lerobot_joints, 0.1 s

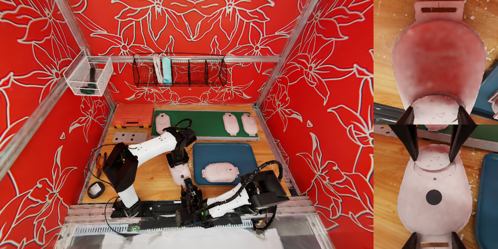R joints 100 105 48 -13 62 68, 92 41 58, 84 31 -44, 35 -94 0, 37. L joints -48 97 74 -69 3 -67, 189 81 95, -7 -1 -100, 34 -94 -2, 48. Camera -150 61 856, 63 -4 -78, -3 -100 2
{"right_j1.pos": 100.0, "right_j2.pos": 104.6, "right_j3.pos": 47.9, "right_j4.pos": -13.5, "right_j5.pos": 61.9, "right_j6.pos": 67.5, "right_grip.pos": 41, "left_j1.pos": -48.0, "left_j2.pos": 97.2, "left_j3.pos": 74.0, "left_j4.pos": -69.3, "left_j5.pos": 2.9, "left_j6.pos": -67.5, "left_grip.pos": 53}

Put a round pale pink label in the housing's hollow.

{"right_j1.pos": 100.0, "right_j2.pos": 104.6, "right_j3.pos": 47.9, "right_j4.pos": -13.5, "right_j5.pos": 61.9, "right_j6.pos": 67.5, "right_grip.pos": 26, "left_j1.pos": -48.5, "left_j2.pos": 96.6, "left_j3.pos": 73.8, "left_j4.pos": -69.2, "left_j5.pos": 4.2, "left_j6.pos": -68.6, "left_grip.pos": 46}
